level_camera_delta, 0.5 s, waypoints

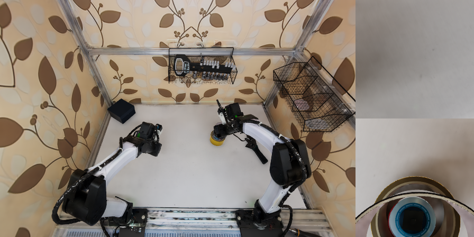R 244 767 550, -16 88 45, 94 0 33, 80. L -122 769 444, 20 88 44, 91 0 -42, 22. Camera 888, -1 77 64, 100 1 0

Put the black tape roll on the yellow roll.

R498537507500500500459 L500500500500500500499
